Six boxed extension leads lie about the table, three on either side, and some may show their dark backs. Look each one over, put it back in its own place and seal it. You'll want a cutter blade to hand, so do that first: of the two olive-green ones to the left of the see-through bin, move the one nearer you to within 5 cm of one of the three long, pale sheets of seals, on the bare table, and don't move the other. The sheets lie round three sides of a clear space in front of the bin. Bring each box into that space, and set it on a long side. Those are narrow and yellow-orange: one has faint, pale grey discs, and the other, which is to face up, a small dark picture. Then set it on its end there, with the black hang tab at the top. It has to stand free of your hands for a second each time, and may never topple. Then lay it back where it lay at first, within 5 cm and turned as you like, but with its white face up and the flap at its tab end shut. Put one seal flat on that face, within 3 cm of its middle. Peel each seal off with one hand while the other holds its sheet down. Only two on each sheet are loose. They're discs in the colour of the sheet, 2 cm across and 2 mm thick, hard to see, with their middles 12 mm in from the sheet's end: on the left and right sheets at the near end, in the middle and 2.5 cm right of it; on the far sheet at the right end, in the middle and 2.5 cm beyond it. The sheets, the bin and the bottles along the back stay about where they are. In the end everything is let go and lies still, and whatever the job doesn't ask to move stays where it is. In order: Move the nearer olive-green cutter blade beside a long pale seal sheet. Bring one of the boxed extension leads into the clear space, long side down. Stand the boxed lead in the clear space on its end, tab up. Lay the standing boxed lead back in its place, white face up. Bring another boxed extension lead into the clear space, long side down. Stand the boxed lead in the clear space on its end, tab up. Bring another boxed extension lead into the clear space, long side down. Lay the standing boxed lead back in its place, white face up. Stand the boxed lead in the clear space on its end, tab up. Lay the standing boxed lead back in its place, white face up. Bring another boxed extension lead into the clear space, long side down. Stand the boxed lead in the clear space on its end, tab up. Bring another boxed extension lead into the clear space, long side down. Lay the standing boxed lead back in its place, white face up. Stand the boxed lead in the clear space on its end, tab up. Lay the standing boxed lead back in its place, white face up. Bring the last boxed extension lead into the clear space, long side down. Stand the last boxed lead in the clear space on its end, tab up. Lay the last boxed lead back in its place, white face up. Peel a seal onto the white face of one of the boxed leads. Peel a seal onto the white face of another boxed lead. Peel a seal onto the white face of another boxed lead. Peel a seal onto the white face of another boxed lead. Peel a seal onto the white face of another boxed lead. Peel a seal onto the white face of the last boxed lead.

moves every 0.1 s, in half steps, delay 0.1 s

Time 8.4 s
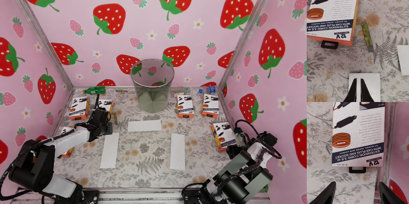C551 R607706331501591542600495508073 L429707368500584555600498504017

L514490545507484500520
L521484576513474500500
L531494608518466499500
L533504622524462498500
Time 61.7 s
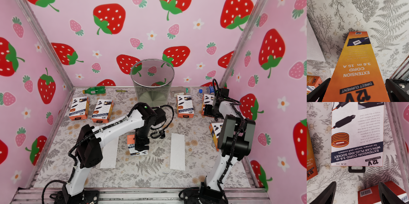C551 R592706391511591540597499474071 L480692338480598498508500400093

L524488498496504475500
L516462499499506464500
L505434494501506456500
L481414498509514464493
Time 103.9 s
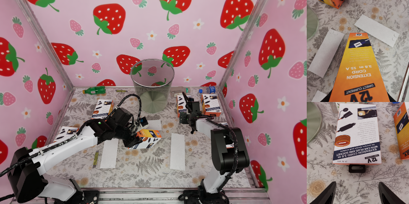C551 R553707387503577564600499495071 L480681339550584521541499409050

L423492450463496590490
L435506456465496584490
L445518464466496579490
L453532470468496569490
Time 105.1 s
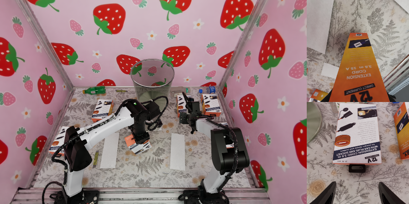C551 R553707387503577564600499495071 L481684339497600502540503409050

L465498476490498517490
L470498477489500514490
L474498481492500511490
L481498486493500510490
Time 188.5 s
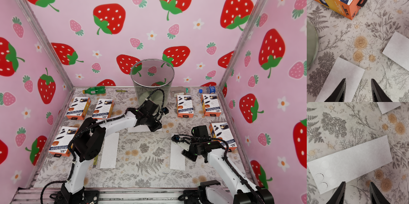C551 R538708330468589533544483588041 L510707372551583525541502409043

R482550417488482489500 L641528426497570508500
R504548445482494487500 L608542439497552508500
R513548460478500486500 L580552450497540508500
R519542472481504486500 L531566458492524514500
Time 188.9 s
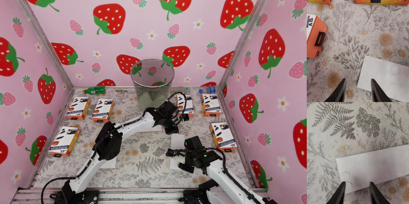C551 R533714319467591525532486594041 L535708365557581511511505401043

R518536476482504487500 L505570466490516517500
R516524482490504490500 L487570470488510519500
R512516487495502494500 L486564475488508516500
R511512488498502493500 L488558479490506513500
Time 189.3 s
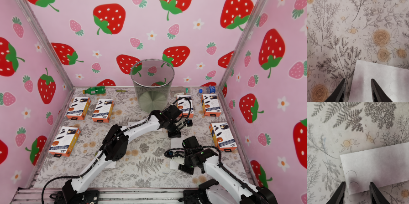C551 R534718316471594517532493594041 L537716362553585505505503400043

R511512488498502493500 L492552481492506511500
R511512488498502493500 L492544481493504510500
R513512490498502493500 L490540480493504510500
R512510491 L489534482493504510500
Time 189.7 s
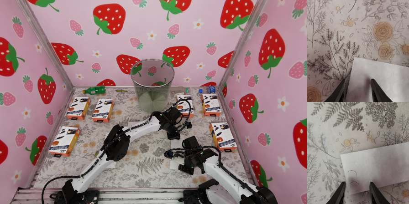C551 R534718316472594516532494594041 L537720361551586504504502400043

R508506493 L489534482493504510500
R505502496 L489534482493504510500
R502500497 L489534482493504510500
L489534482493504510500
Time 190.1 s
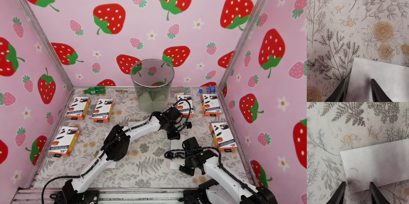C551 R536719315474595516533493594041 L536720361551586503504501400043

L489532484494504508500
L492522487495504506500
L492522487495502506500
L493522490495502506500
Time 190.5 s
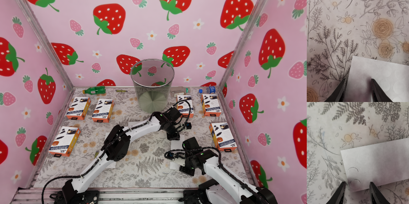C551 R536719315474595516533493594041 L536721360550587502503501400043

L493520490495502506500
L492520491495500506500
L492520491497500508500
L490520493498500506500
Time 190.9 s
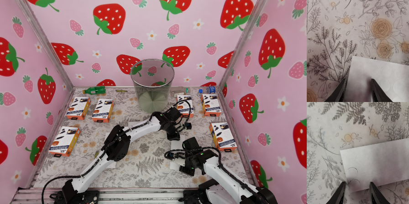C551 R536719315474595516533494594041 L536721360550587501503500400043

L490518493498500506500
L490518493498500506500
L490518493498500506500
L492518494498500506500
L492518494498500506500
L492518494498500506500
L492518494498500506500
L492518494498500506500
L492518494498500506500
L492518494498500506500
R500504497497500500500 L492518494498500506500
R501508496494500498500 L492518494498500506500
R504516488488500496500 L492518494498500506500
R506524482482500494500 L492518494498500506500
R506526482482500494500 L492518494498500506500
R505522484484500495500 L492518494498500506500
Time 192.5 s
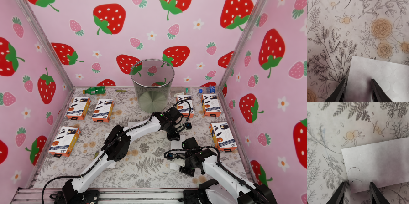C551 R536721313476596511532498595041 L536721360550587501503500400043

R503514490490500497500 L492518494498500506500
R503512490491502498500 L492518494498500506500
R503510490493502500472 L492518494498500506500
R503510490493502500472 L492518494498500506500
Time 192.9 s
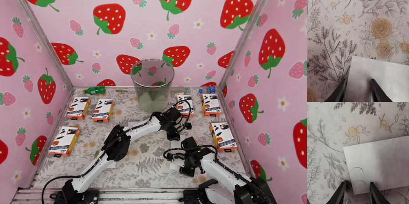C551 R536723313477597508532500595035 L536721360550587501503500400043

R505512484490500497484 L491518496498500506500
R506514482488500496495 L492518494498500506500
R506512482490500497495 L491518496498500506500
R505510484491500498495 L492518494498500506500
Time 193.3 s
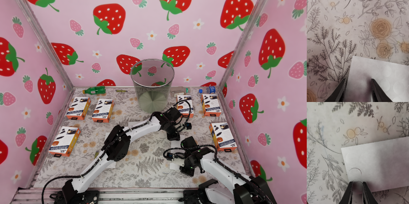C551 R536723313477597507533500595018 L536721360550587501503500400043

R504506488496500499505 L491516496498500506500
R502502491499500502500 L492516494498500506500
R502498494502500501500 L492516494
R500494497505500504500 L492516494
R498484503511500506500 L492516497
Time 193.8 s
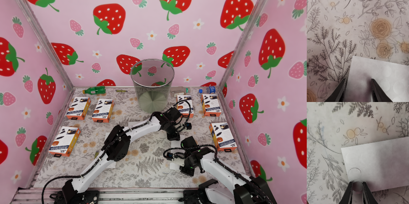C551 R536722314477597509533499595018 L536721360550587501503500400043

R497478508517500508500 L494516495
R500468510520500507500 L492516494
R503462512521498508500 L494516495
R529458524514508505500 L494516495
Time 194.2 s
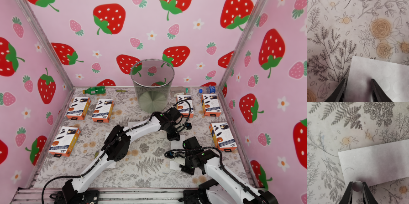C551 R535717316472594520533490594018 L536721360550587501503500400043

R553456540506518502500 L494516495
R586442569503536500500 L492516497
R604436585503544500500 L494516495
R624440591500550500500 L494516495
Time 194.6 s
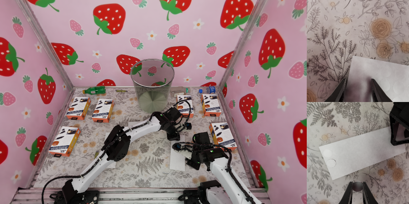C551 R545708325475592530549485586018 L536721360550587501503500400043

R634446591500550500500 L494516495
R642458587496550502500 L494516495
R645468584494548501500 L494516495
R648476583496548502500 L497508498500500503500
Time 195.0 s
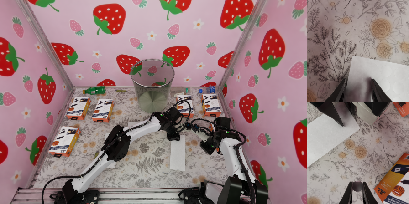C551 R568701340486593534574487566018 L536721360550587501503500400043

R649484582496546502500 L503498500501500498500
R640498573496542502500 L512476504504500491500
R632508567494540501500 L524454508508502486500
R601520548493530502500 L530434513510502480500
